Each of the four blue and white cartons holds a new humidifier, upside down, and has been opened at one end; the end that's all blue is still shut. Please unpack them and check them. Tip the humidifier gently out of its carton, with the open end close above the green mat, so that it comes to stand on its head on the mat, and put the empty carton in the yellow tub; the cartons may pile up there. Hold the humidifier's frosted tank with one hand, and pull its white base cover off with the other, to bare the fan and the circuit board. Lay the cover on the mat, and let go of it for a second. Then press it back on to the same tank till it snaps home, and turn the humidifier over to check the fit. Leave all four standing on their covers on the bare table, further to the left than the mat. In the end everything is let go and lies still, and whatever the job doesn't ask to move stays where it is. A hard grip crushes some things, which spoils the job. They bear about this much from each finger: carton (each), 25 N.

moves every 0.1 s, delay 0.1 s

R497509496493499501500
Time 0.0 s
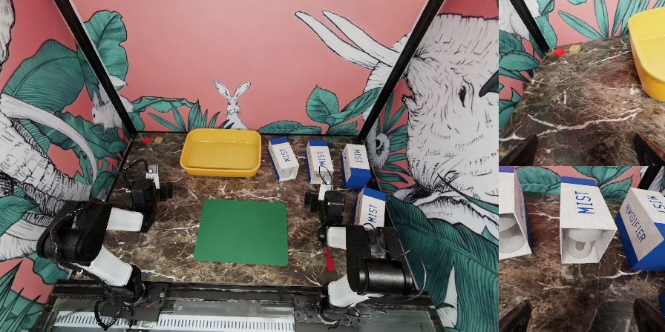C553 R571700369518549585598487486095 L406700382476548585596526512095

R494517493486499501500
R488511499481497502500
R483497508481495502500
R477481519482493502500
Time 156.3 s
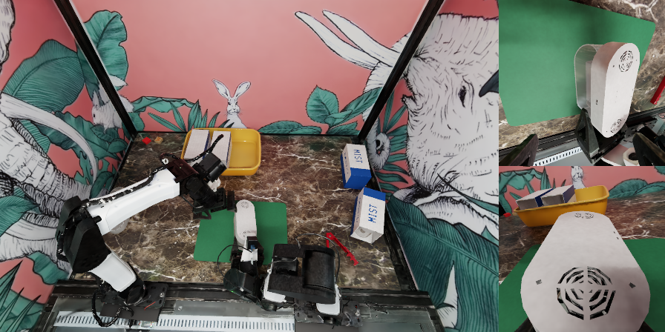C553 R496706326488527595598521506061 L477682336537592487593463507094

R491464510502505541490 L499473523507504467500
R492464510502505541490 L503475521507504466500
R493464510502505541490 L505475520507504466500
R493463510502504540490 L505473521508504465500
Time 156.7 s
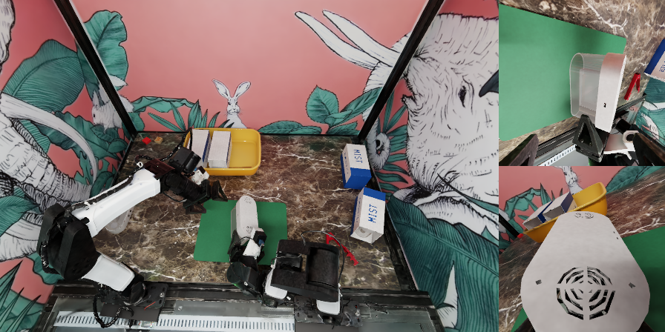C553 R495702329484526595588547502061 L472681343559580489580442512094

R493462510502504540490 L506469523510504464500
R493462510502504540490 L505468524511504463500
R493463509502504540490 L504469523511504465500
R493463510503505540490 L501472522510503466500
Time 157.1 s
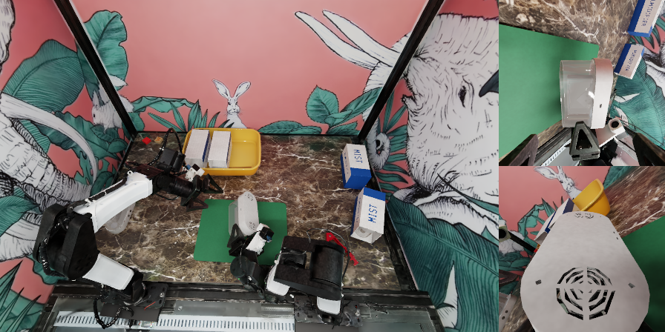C553 R494699332479524595572569498061 L471679349579560491561422514094

R493462510503505540490 L503476515508504475500
R493461510503505541490 L504479509507504482500
R493461511503504541490 L505479505508504488500
R492460511503504541490 L504481504507503491500
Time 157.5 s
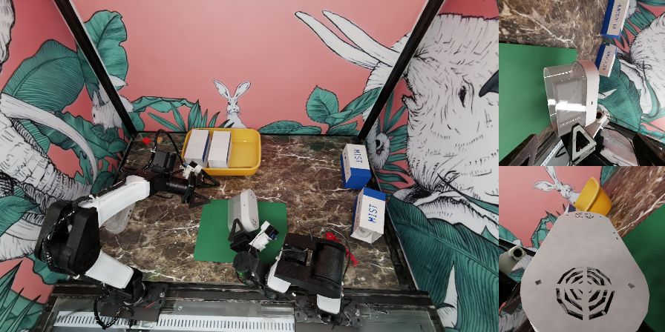C553 R493696335477521595551586494061 L471677353589544493545411511094

R491459511503504542490 L502485503506503493500
R490458511503504542490 L501486502505502494500
R490457511503504542490 L500488502505502495500
R492457512503504542490 L500491502504501497500
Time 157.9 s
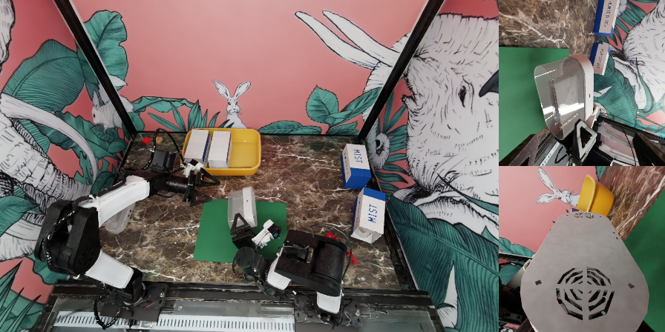C553 R492692338474516595522597490061 L471675354592539493540409508094

R493461508504503534490 L500494501503501498500
R493461507504503532490 L500496500
R493461507504503531490 L499497500
R494461508504504531490 L499498500
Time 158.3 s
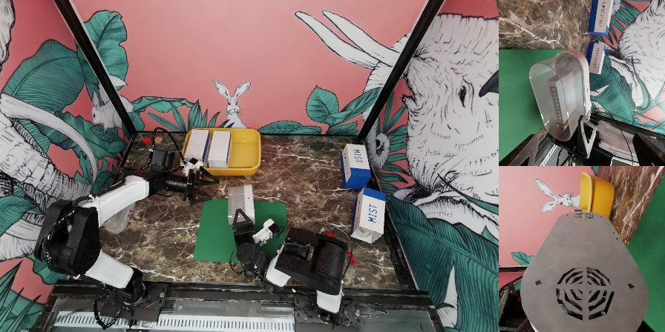C553 R491690340473513595504599487061 L471674354592538492538408506094

R495460508505504531490
R495460508505504530490
R495460508505504530490
R495463506505503525490
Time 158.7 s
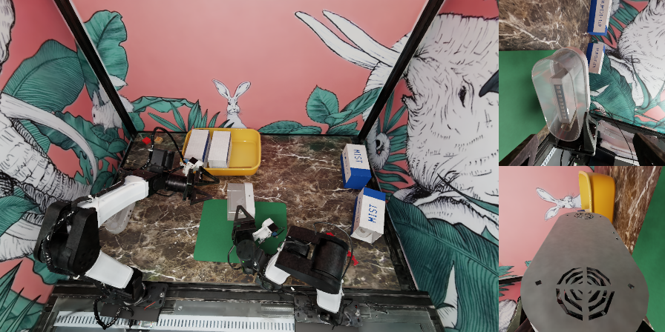C553 R490687343473510596484598486061 L471673354592538493538408505094

R496466503506503520490
R496468502506502516490
R497468502506502514490
R497470502506502513490
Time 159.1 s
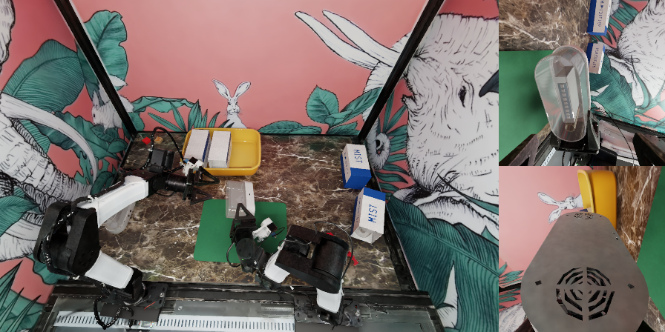C553 R490686343473508596478596485061 L471673354592538493538408505094

R497470501506503513490
R497472501505502512490
R500478500504502509490
R502486500503502505490
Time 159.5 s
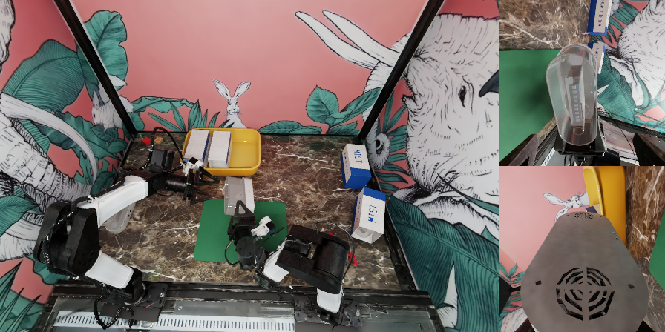C553 R489681344474503596470595489061 L471673354592538493538408505094

R501495499
hold
R498503499
R497503499
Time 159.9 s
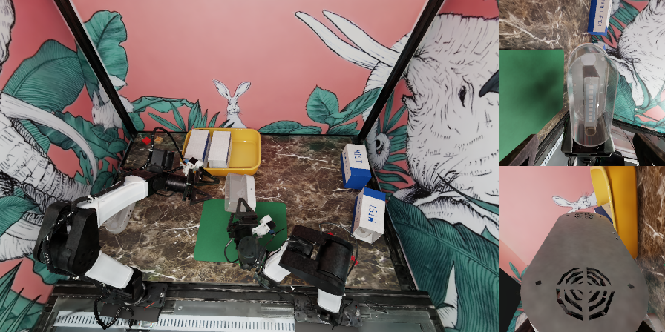C553 R490678344476499597465593492061 L471673354592538492538408505094

R497503499
R498504499
R498504499
R499504500
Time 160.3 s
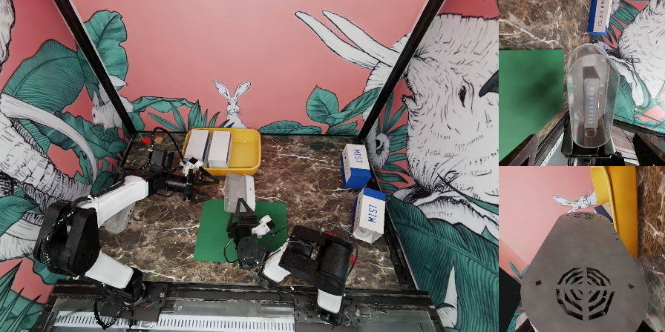C553 R490677344476499597465593492061 L471673354592538492538408505094

R499504500
R499504500
R500504500
R500503500
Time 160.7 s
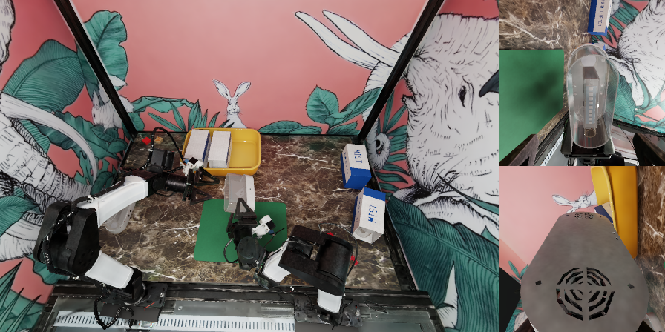C553 R490678344475499597466594492061 L471673354592538492538408505094

R500503500
R500502500
hold
hold
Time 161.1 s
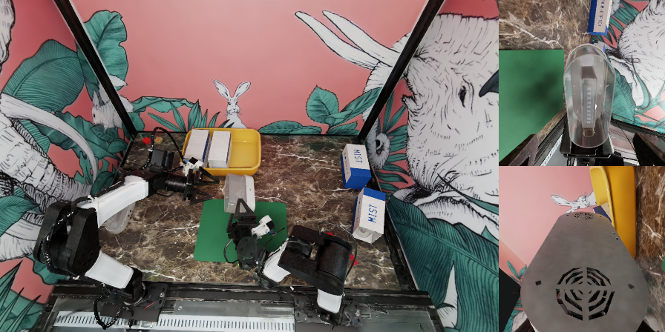C553 R490678344475500597466594492061 L471673354592538493538408505094

hold
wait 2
L509503500
L517506500
L526509500
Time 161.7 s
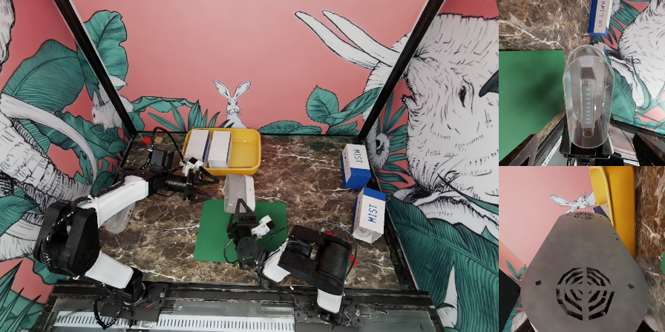C553 R490679344475500597467594491061 L472673354592538494538408505094

L531514499
L528517500
L519518502497499500500
L516516503497498501500
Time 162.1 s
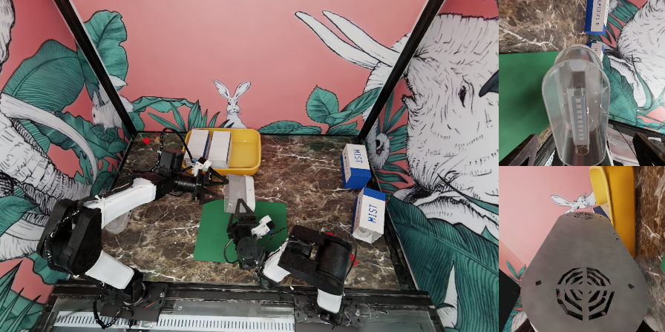C553 R490679344475500597467594491061 L480674354592538493538408503094

L515515501497499501500
L516515500
L515515499
L513514500
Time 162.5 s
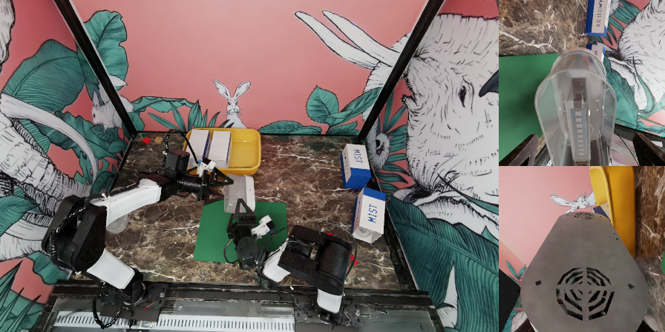C553 R490679344475500597467594491061 L483675354592538494538408503094

L513513500
L513513500
L513513499
L510511499
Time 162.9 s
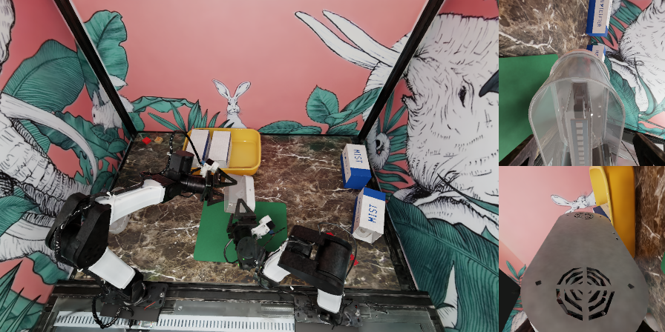C553 R490679344475500597467594491061 L486677355592538494538408504094

L507510499
L505510499
L505510499
L505510499
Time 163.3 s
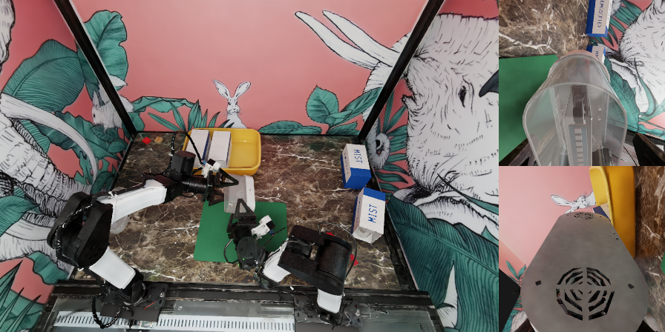C553 R490679344475500597467594491061 L487677355592538494538408504094

L505511498
L504509498
L502506498
L500504499
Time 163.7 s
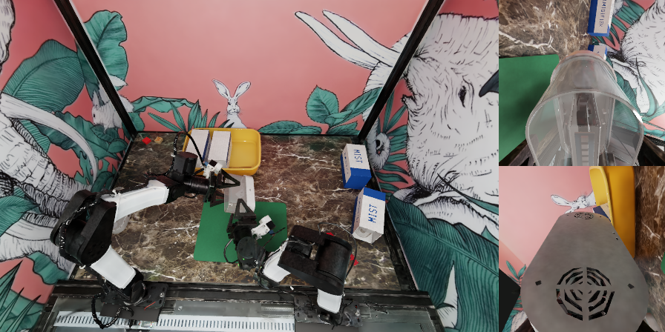C553 R490679344475500597467594491061 L488678355592538493539408505094

L500503499
L500502499
L500502499
hold
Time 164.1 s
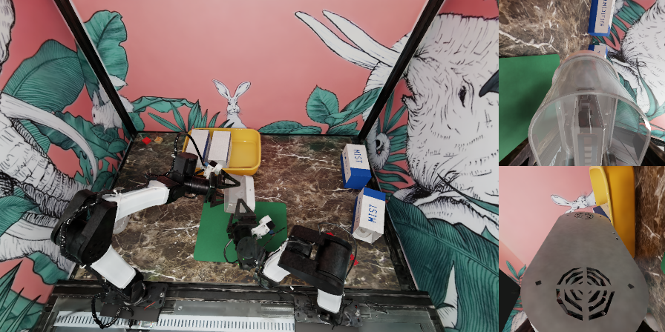C553 R490679344475500597467594491061 L488679354592538493539408505094

hold
L500500500500500500460
L500500500500500500460
L500500500500500500460
L499500500500500500460
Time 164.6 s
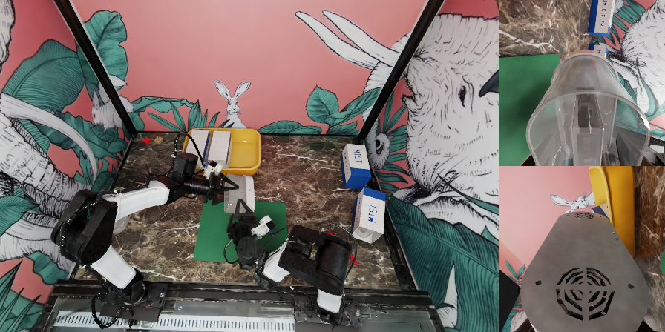C553 R489679344475501597467594491061 L488679354592538493538408505061

L499500500500500500460
L499500500500500500460
hold
L500501500
L500500500
hold
R502499500500501501535 L500501499
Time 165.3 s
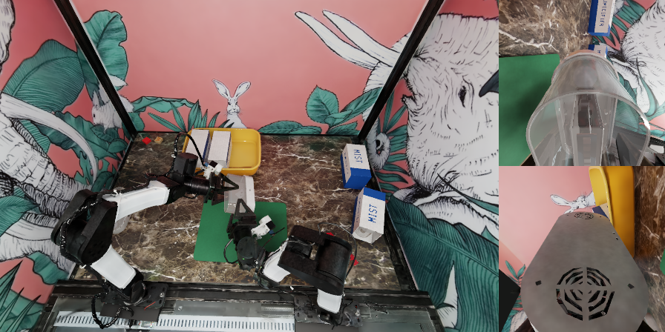C553 R489679344475501597467594491061 L488679354592538493538408505061

R503498501500502501535
R507498495500503502530 L499501500
R510499490500505501500 L500497502
R512500475500503501500 L499495504500502499490
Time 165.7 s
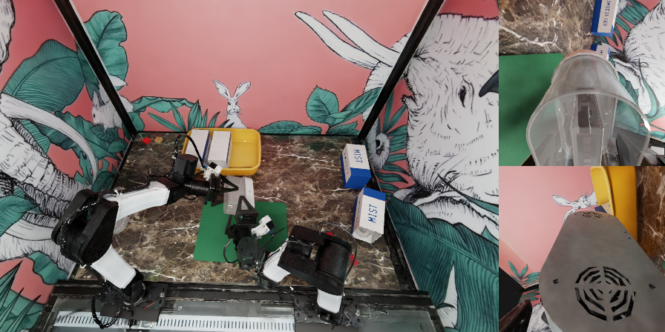C553 R489678344476499597465593492094 L488681354592539493540408507061

R514501464499502501500 L498495505
R514503469 L499493504500503499490
R517506473499501498500 L489489504501504500490
R521513475499500495500 L480486503501505500490
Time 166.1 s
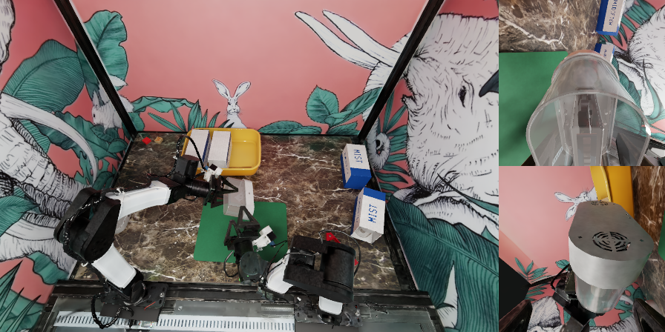C553 R490676334475498597461592492094 L487683354591541491542410509061

R525522480497498490500 L467484502501505502490
R526524488496498487500 L460483498501505504490
R522520496496499488500 L466481494501505504490
R520523498494498484500 L465479493503506505490
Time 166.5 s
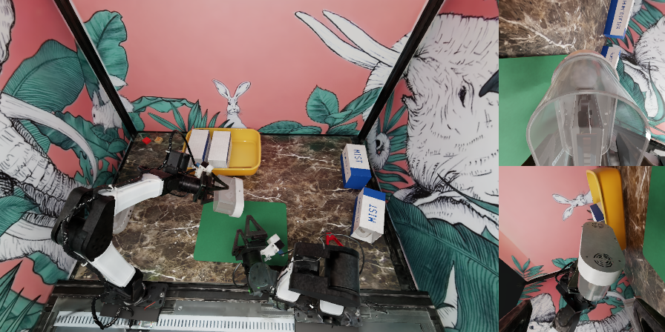C553 R496680327472500596466594490094 L477683357588547491548413511061

R519527499492496481500 L462477494504507507490
R519527500492496480500 L464478496504506507490
R519529501490495478500 L461482497503505509490
R518531500489493476500 L459490496501506513490
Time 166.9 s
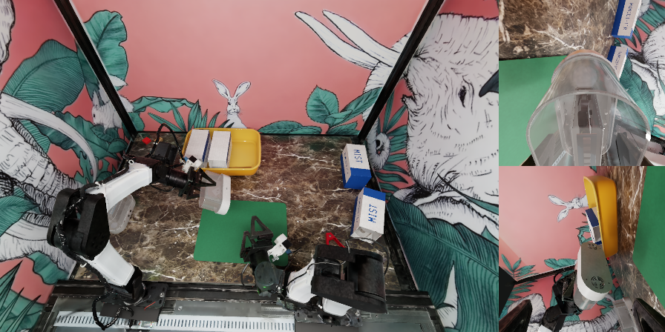C553 R501681327470506595475596486094 L466680358584554490555417506061

R519530499488493476500 L459493497500505514490
R519528499488492476500 L456496500500505515490
R519527499487492476500 L455498498499505516490
R520526499487492477500 L452497499498504516490
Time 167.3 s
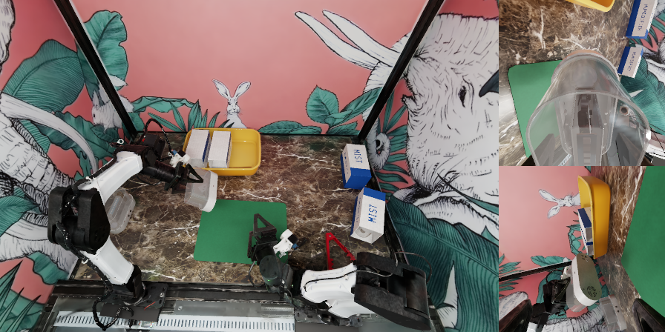C553 R504681328465515592487597479094 L453678361575565490566425502061

R516526497488493479500 L463496498498504513490
R513525498488493478500 L463496497498504513490
R512521499488492478500 L461496497498504514490
R515514501489492480500 L454496500498503515490
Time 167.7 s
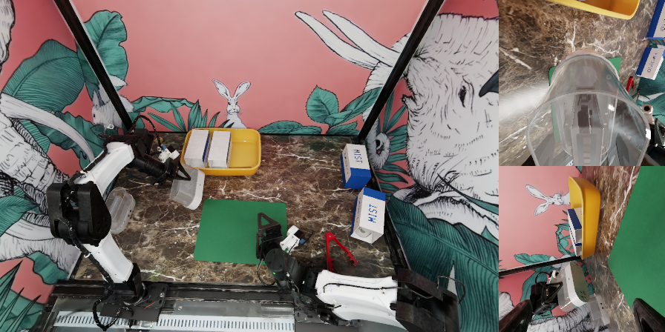C553 R508682329462526589499596471094 L441678364565576490576435500061

R513514499491493483500 L462496499498502512490
R512516498490492482500 L462496498498502513490
R512517498489492481500 L461497497497503514490
R515511499489492481500 L455496501498502515490
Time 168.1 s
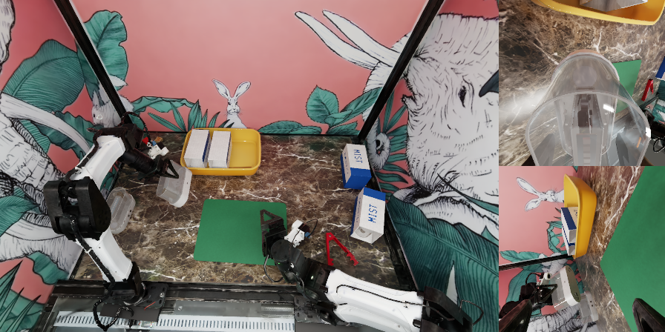C553 R512681330460537584512593465094 L428678367552585491585448498061

R513510498491493484500 L462496500498502512490
R513512497491492483500 L462497499497501513490
R514515496490492482500 L461497500497501514490
R516511498489491481500 L455497504498500516490
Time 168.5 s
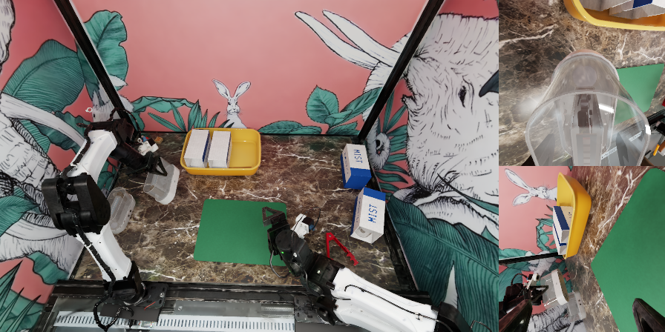C553 R515679331460544581522590462094 L417678371541591492591458497061

R512510496491493485500 L464497502498500513490
R515509496491491484500 L466500506497500515490
R518511495490490483500 L468503511497500517490
R521509497490490483500 L468504514497500517490
